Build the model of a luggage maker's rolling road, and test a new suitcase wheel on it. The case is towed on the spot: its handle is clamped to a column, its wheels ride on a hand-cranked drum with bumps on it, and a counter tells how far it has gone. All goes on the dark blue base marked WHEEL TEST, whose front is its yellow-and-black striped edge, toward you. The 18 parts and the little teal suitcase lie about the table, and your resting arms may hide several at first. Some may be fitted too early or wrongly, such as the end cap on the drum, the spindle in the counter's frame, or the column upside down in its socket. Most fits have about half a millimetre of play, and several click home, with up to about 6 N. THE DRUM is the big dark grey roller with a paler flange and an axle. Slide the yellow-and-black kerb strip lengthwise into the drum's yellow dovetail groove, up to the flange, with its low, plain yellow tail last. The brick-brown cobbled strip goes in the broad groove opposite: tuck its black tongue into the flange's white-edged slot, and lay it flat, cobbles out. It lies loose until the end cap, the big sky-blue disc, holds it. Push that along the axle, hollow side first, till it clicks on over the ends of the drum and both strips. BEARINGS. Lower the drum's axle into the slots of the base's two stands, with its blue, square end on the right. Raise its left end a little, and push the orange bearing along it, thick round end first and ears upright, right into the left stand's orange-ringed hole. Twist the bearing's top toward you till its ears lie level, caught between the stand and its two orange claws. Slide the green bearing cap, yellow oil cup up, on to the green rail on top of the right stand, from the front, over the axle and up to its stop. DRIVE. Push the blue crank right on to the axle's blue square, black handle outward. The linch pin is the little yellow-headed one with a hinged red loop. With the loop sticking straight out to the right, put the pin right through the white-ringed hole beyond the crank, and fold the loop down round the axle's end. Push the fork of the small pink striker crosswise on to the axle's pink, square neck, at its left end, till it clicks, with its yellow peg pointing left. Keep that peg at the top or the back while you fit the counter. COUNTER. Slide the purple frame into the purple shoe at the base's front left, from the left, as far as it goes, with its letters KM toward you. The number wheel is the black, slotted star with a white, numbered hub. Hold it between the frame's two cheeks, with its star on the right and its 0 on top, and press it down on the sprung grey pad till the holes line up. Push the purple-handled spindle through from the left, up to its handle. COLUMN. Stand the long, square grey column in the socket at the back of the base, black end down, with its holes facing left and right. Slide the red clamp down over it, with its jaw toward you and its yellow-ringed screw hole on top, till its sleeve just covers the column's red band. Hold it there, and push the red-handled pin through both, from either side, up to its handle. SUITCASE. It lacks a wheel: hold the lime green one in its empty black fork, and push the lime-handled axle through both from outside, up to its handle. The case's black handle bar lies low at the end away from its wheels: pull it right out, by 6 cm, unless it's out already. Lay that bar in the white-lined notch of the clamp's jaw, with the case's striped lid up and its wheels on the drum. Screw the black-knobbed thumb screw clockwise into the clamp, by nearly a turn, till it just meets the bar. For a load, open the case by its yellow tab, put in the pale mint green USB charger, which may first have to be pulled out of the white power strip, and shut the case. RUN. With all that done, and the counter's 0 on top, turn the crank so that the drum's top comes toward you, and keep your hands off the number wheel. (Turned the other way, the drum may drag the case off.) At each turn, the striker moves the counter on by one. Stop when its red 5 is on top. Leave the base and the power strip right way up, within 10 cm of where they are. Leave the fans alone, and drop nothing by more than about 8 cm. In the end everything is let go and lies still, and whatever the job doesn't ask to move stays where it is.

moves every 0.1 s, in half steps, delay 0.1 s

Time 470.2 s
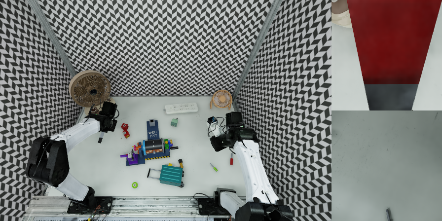C551 R560677338482591538590500543016 L413688375462576553589545500018

L581432578555496487490
L585432578554496485490
L589428577556498483490
L593426575558498481490
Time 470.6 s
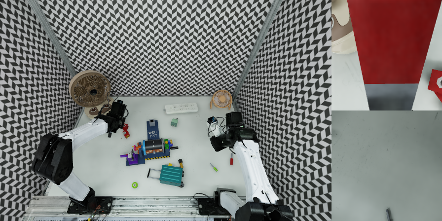C551 R560677338482591538590500543016 L425686381465568565590542504018

L594426570557498479490
L597424566555496477490
L599422564555496475490
L602420555554498471490
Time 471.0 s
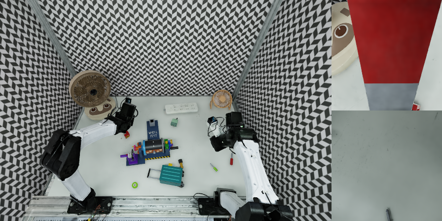C551 R560677338482591538590500543016 L439684388470559575593537508018

L603422549554498469490
L602422543554498467490
L605422536553498465490
L606422530553498463490
